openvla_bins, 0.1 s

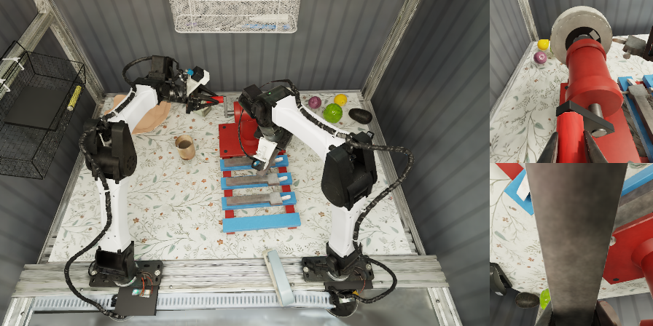R 104 -61 875, 25 28 92, -84 -40 36, 24. L -101 -210 916, 94 8 33, 9 89 -46, 22. Camera 863, -1 -54 -84

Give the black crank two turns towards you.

128 128 128 128 128 128 0 129 129 122 127 129 128 0
